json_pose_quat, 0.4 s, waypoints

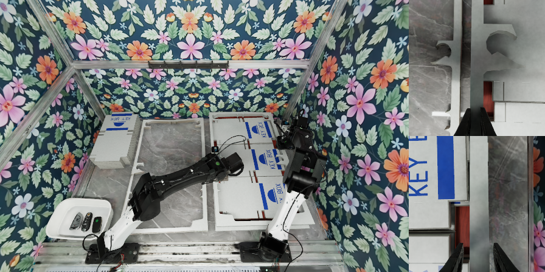R 489 -477 72, 44 2 -90, 1 -100 -2, 36. L 305 -110 111, 46 2 -89, 2 -100 -2, 13. Camera -107 -62 916, 62 0 -79, -1 -100 0
{"right": {"position": [0.489, -0.477, 0.072], "rotation": [0.009, -0.974, -0.002, -0.225], "gripper": 0.036}, "left": {"position": [0.305, -0.110, 0.111], "rotation": [0.011, -0.971, -0.007, -0.238], "gripper": 0.013}}

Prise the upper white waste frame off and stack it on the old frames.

{"right": {"position": [0.494, -0.477, 0.074], "rotation": [-0.001, -0.972, -0.006, -0.236], "gripper": 0.000}, "left": {"position": [0.304, -0.109, 0.111], "rotation": [0.010, -0.972, -0.002, -0.236], "gripper": 0.000}}
